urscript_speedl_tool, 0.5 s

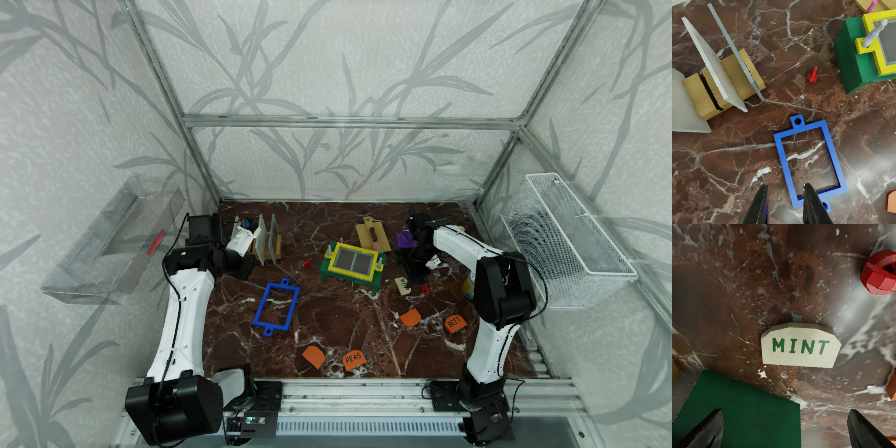R 234 819 457, -26 97 -4, 30 4 -95, 79. L -232 654 405, 25 82 51, 90 0 -44, 22. Camera 886, 1 77 64, 100 -1 0

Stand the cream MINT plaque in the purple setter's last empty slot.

speedl(in_tool([0.001, -0.001, 0.000, 0.00, 0.00, 0.01]), a=5) # right
rq_move(39) # right
speedl(in_tool([0.000, 0.000, 0.000, 0.00, 0.00, 0.00]), a=5) # left
rq_move(195) # left
